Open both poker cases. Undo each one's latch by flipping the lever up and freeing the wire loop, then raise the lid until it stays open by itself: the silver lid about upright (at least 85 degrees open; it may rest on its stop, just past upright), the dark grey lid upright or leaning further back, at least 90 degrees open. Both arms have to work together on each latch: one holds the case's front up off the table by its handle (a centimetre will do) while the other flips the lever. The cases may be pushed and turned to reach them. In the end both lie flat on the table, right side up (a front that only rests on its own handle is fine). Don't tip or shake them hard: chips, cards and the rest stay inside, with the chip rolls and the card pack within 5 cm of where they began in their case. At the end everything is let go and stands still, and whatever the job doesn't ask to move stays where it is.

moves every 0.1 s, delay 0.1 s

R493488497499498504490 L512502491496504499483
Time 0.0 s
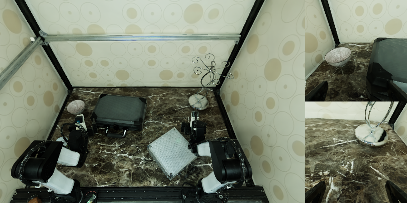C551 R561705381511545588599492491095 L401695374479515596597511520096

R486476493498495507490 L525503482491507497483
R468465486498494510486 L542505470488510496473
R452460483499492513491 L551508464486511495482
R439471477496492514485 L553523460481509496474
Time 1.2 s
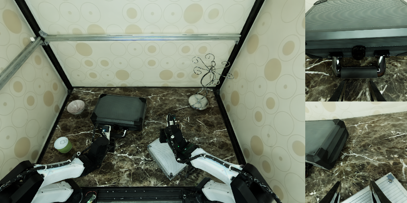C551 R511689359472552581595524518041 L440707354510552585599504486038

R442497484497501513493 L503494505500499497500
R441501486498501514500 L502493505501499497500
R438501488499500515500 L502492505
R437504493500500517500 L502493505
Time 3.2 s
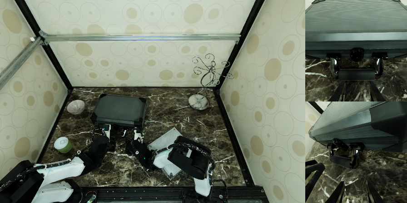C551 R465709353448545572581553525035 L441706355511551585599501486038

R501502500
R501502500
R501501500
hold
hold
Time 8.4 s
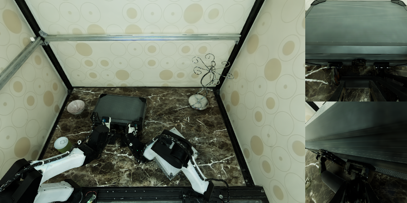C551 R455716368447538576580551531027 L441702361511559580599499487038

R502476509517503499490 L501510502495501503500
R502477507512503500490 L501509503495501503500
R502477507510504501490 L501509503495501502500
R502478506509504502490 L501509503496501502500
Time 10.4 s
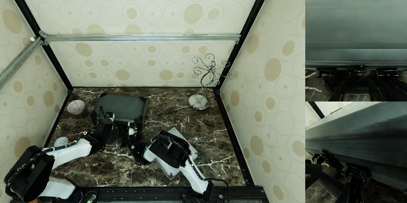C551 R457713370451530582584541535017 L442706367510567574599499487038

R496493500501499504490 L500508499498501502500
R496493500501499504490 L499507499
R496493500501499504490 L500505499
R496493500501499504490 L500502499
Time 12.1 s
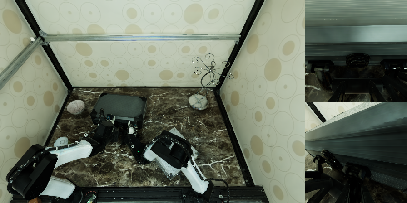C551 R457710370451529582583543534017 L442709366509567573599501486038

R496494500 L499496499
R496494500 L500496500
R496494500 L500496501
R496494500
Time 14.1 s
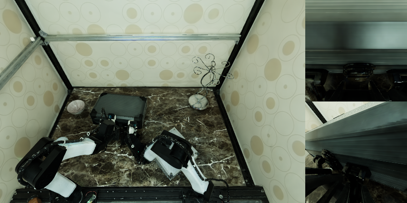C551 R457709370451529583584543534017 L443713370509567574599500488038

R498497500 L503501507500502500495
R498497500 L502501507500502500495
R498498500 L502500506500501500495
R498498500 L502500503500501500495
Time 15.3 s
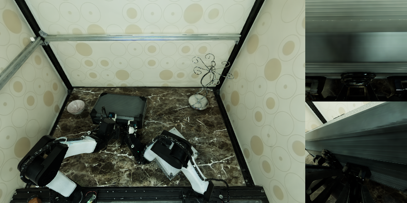C551 R457709370451529583584543534017 L443713372510567574599501487025

R498498500
R499498500
R499498500
R499498500
R499498500
R499498500
R499498500
R499498500 L499500498498500500500
R499498500 L499500497496500501500
R499498500 L499499495493500501500
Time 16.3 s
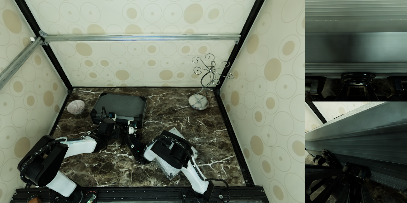C551 R457709370451529583584543534017 L443713372509568573599501487025

R499497500 L499498492491500501500
R499497500 L498496490489500501500
R499498500 L498495488488500500500
R499498500 L498493487488501500500
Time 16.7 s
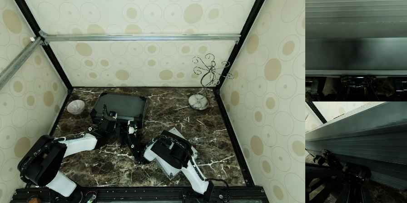C551 R457709370451529583584543534017 L443713371507574567599502487025

R499498500 L498491486487501500500
R499498500 L498489486487500500500
L498487487487500500500
L499486489487500500500
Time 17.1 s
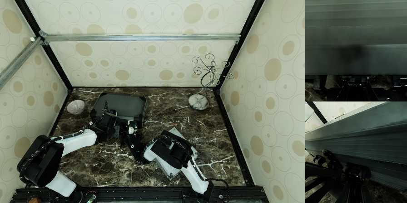C551 R456709370451528583583543535017 L442711369505582558599503487025

L500485490487500500500
L501487492489500499500
L501489494490500499500
L501494496492500499500
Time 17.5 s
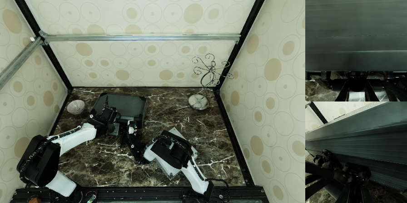C551 R456709370451528583583543535017 L442707368504587549599503486025

L501496496493500499500
L501498497495500498500
L501498497496500498500
L501498497497500498515
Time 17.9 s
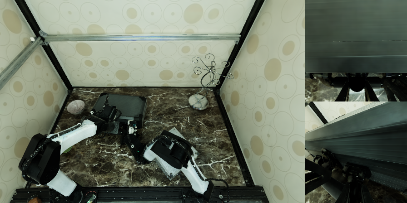C551 R456709370451528583583543535017 L442706368504589545599503486025

L501498497498500498515
L500500497498500499509
L498501496
R500498501 L498501497
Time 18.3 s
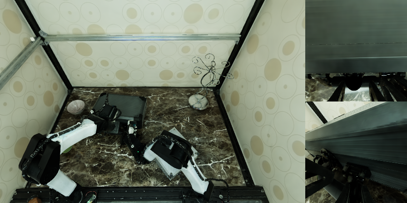C551 R456709370451529582583543535017 L443706367506590543599500485040

R500498501 L498500499
R500497501 L499494503
R500498501 L499488506
R500497501 L500483508
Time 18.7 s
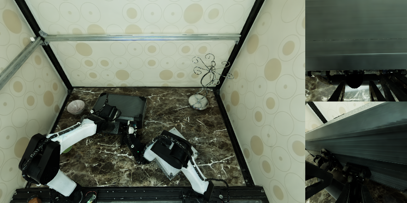C551 R456709370451529582583543535017 L443704367506590543599500486040

R500497501 L500484508
R500497501 L500492503
R500497501
R500497501 L499504497
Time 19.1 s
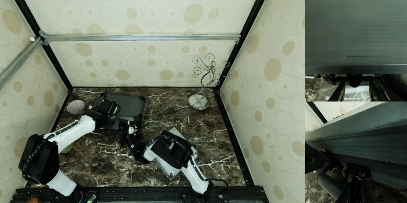C551 R456709370451529582583543535017 L443699370507589544599499486040

R500497501 L499505498
R500497501 L499504499
R500497501 L499504500
R500497501 L500503500
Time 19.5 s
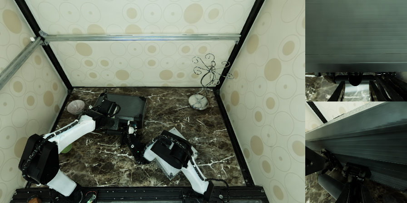C551 R456709370451529582583543535017 L443700369506590543599500486040

R500497501 L500503500
R500497501
R500497501
R500497501
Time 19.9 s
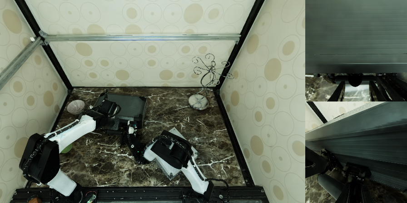C551 R456709370451529582583543535017 L443700369506590543599500486040

R500497501
R500497501 L499502504
R500497501 L499503508
R500497501 L499505509
R499497501 L501503510
R499497501 L503500509
R499497501 L503499509
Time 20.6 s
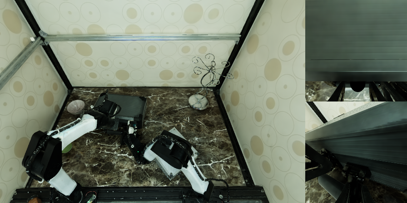C551 R456709370451529582583543535017 L442703370504591540599501487040

R500497501 L503498509
R499497501 L503497509
R500497501 L503497508
R500497501 L503496507
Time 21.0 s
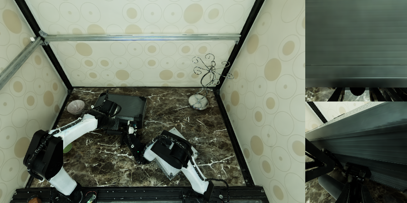C551 R456709370451529582583543535017 L442704371505591541599501486040

R500497501 L502496506502500499495
R500497501 L502495506502500499495
R499497501 L502496505502500499494
R500497501 L502497504501500499494
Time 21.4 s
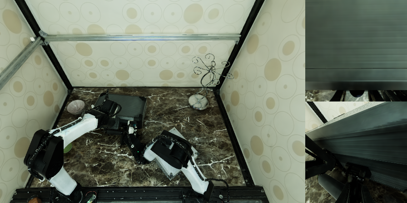C551 R456709370451529582583543535017 L443703372505591542599501486034

R499497501 L501499502501500499494
R499497501 L501499501500500500494
R499497501 L500499501500500500494
R499497501 L500500500500500500494
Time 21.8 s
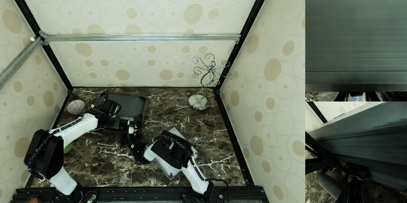C551 R456709370451529582583543535017 L443703373505591542599500487025

R499497501 L501500500500501500494
R500497501 L501500500500501500495
R500497501 L501500500500501500495
R499497500 L501497500501501500507
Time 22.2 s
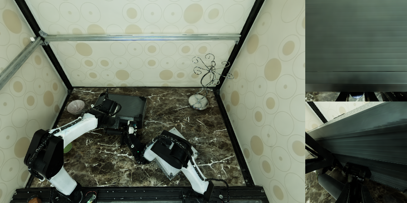C551 R456709370451529582583543535017 L443703373505591542599500487024

R500497500 L501495499502501500500
R500497501 L501494499503501500500
R500497501 L501492499504500500500
R499497500 L500492499505500499500
R500497500 L499491499506500499500
R500497501 L499491499506500499500
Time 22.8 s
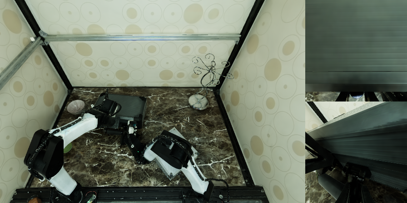C551 R456709370451529582583543535017 L443703373506590543599500487024

R500497501 L499491500505500500500
R499497500 L499491500504500500500
R499497500 L499492500504500500500
R499497501 L499492499504500500500
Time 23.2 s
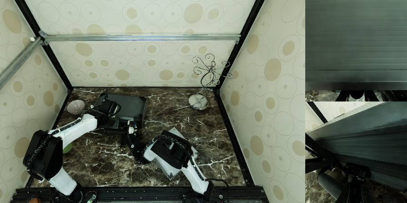C551 R456709370451529582583543535017 L443702373506590544599500486024

R500497500 L499494500503500500500
R499497500 L499497499
L499500498
L499500497
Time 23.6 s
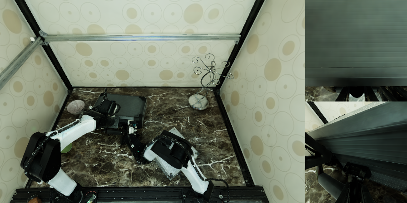C551 R456709370451528582583543535017 L443701373507588547599500486024

L499500497
L499500497
L499500497
L499500496506500500500
L499500495513500499500
L499499495519500498500
L499499495522500497500
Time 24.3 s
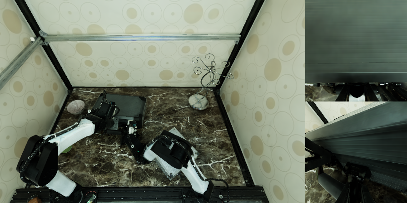C551 R456708370450528582583543536017 L442701372507582557599500487024

R502499502 L501500497525500497500
R503499504 L502500498527500497500
R504499505 L503502499528501496500
R504499505 L504504499529501496500
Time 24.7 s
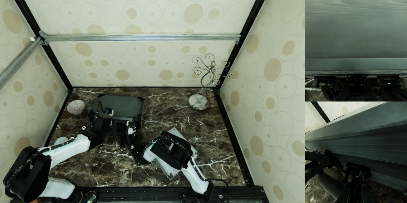C551 R455709369449528581582543537017 L441701370509563577599501488024

R504499504 L504505499528502496500
R504498504 L504506498527501496500
R504497505 L505506500523502497500
R504497505 L505505501519502497500
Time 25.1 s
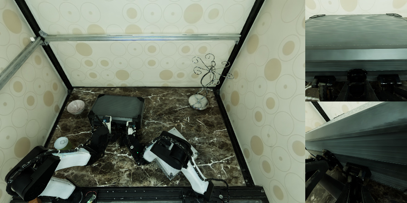C551 R454710368448530580582544536017 L441704368510539591599501488024

R504495506502502501490 L505501502513502498500
R504494506503502501490 L505499502508502498500
R504494506503502501490 L505498502504502499516
R504495506502502501490 L505499502503502499516
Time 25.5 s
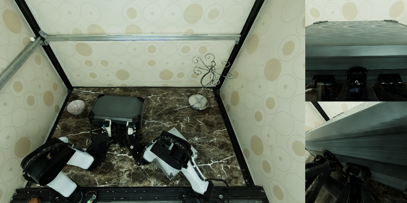C551 R454709368448529580582544537017 L441704368511531595599501488030

R504495505502502501490 L505501502502502499510
R504495504502502501490 L504503501
R503495503 L503505500
R502495503 L503504500
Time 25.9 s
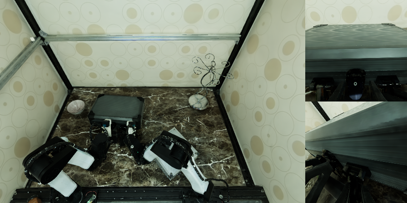C551 R455709369448529580582544537017 L441704369512528595599501488040

R497500499502504501490 L496496487494503501500
R492505495502506501490 L491490475488504502500
R484505489502508501490 L483487469483506503500
R479504486502512501490 L479495469479508505500
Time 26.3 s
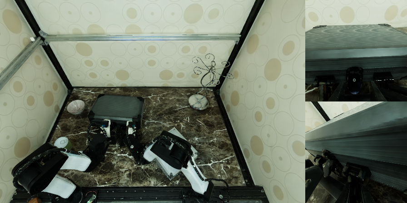C551 R453710368450528582583543535017 L440693364517529594598498482040

R475504482501514501490 L473520474471509509500
R473503479499514501490 L474531478468512511500
R473505478499515501490 L477527481474514509500
R473507477498515501490 L479520480482517506500
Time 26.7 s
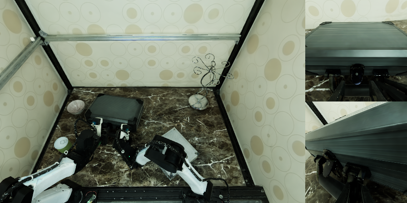C551 R445708364461526588587542526017 L429697360519549585597501477040

R473509476498515501490 L482513480489518503500
R474509476498515501490 L484507482493519501500
R475509476498514501490 L487504484496519500500
R476508476498514501490 L488502485497520500500
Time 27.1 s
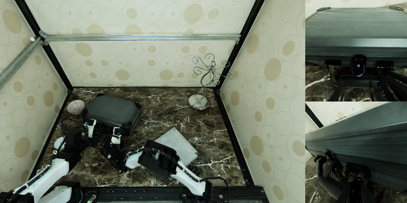C551 R437708361471525592589542516017 L420699357526555579595501468040

R479508476498514501490 L491500487498519499500
R481508477498513500490 L493497489499518499500
R486508477499512500490 L496494492499517498500
R489508478499511499490 L497493493500515498500
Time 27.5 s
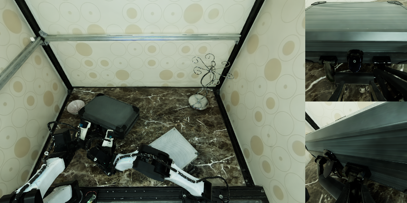C551 R429709359481526594589545506017 L414701354537556574589501455040

R496509479492508503490 L502493495500511498500
R501509481485506507490 L506494496500508498500
R506512482480505509490 L506494496500505498500
R508511483478505511490 L503494497499503498500
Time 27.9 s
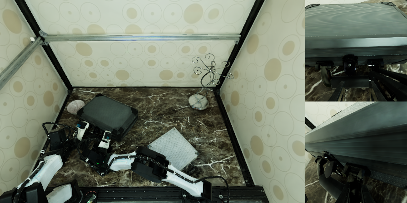C551 R427712357481536591586551498017 L414700354542556572586501449040

R512510484482505508490 L502496498499502498500
R515507485487505506490 L502498499
R518508485491505502490 L502500501
R521514484495505499490 L503502502
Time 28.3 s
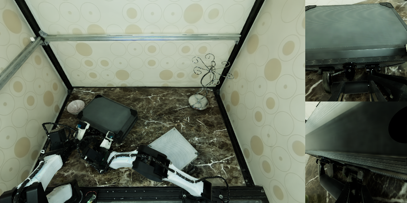C551 R427715355476547585580559490017 L414701353542556571586501448040

R522515484497505496490 L504503503
R523516484498505495490 L504504504
R522516485498505494514 L503504502
R521517486498505494511 L502503500
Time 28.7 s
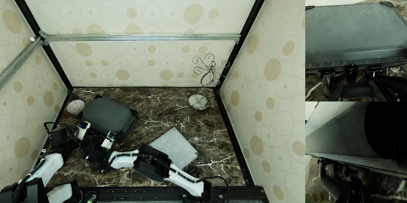C551 R428715355474547585578562489017 L415702355544555571585501447040

R520517486497505493510
R524524486497504488500
R524525486497503486500 L500502498498499498500
R524526486497502485500 L500502497497499498500
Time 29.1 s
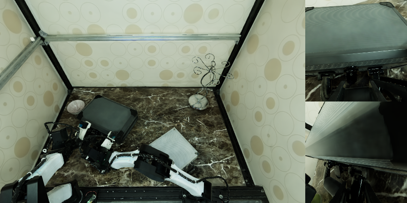C551 R427713355473545585572568487028 L415702355543555571585502447040

R522519479499502482500 L502508500497499498495
R520514473500501479500 L503514502498499498495
R517509469501500477500 L504515503498499499494
R516505469502500476500 L502510505500499500494
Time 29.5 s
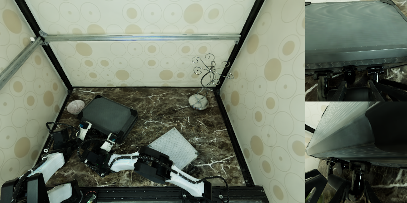C551 R427710349475542587573568488028 L416706355544557569585498447034

R518510480501501477500 L500500506502499501494
R523519491499502478500 L498496506503499501494
R526527498497502478500 L499497503502500500494
R526531500496501478500 L499498502501500500495
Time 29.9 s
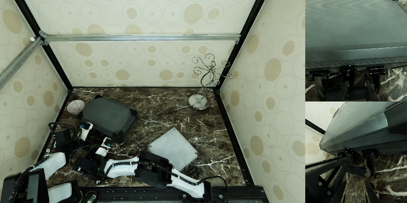C551 R425705344476539589574567491028 L417707356544556570585499448024

R524530501496501479500
R523529501496500480500
R521528500496500481500
R519526498497500482500
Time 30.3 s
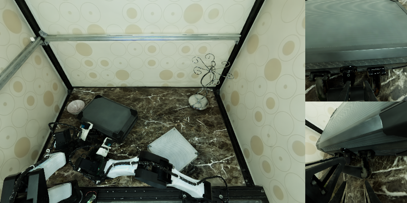C551 R427706343478541589577564490028 L417707356544556570585499448022

R518525498497500483500
R515522498497500486500
R513520499498500488500
R510517499498500490500
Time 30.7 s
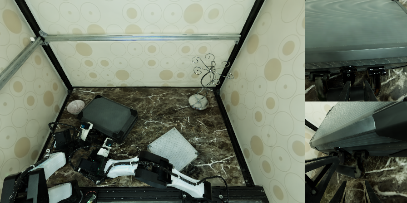C551 R429708343481543588581558489028 L417707356544556570585499448022

R507515499499500493500
R505511499499500495500
R502505499
hold
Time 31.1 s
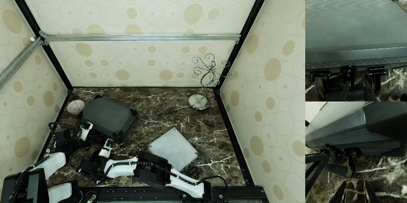C551 R431712343484545588585552489028 L417707356544556570585499448022

hold
hold
R499498500
hold
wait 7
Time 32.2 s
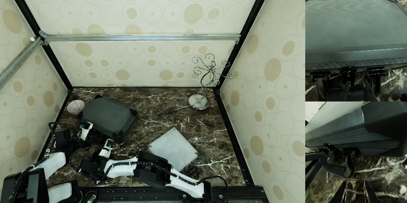C551 R431712343484545588585552489028 L417706356544556570585499447022

hold
hold
hold
R511494492507492494511 L498500503500499500500
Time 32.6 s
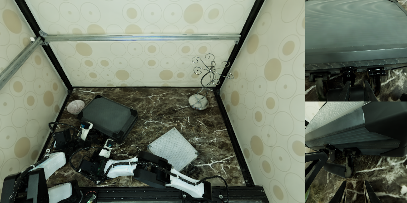C551 R431712343484545588584553489028 L417706356544556570585499447022

R522489483515484488511 L495500505501498500500
R540475482522477483518 L493500507501497499500
R540449485526473486512 L491500508502496499500
R538432495528471489519 L492499508502496499500
